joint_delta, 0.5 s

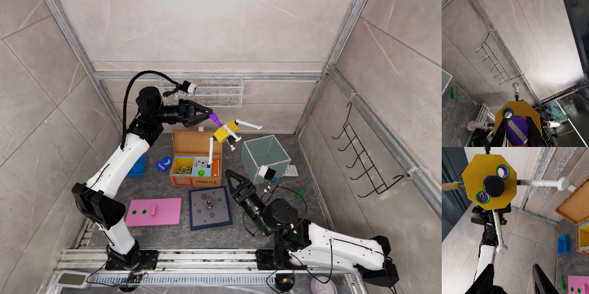R joints 74 39 40 11 37 66, 172 -84 407, 80 57 15, 29 -16 -95, 41. L joints -23 102 112 -3 66 -66, 350 -12 511, 0 -100 5, -48 4 87, 19. Camera -131 -48 905, 65 -1 -76, 0 -100 1

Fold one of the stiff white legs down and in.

R496649589527509503499 L500500500499500500481
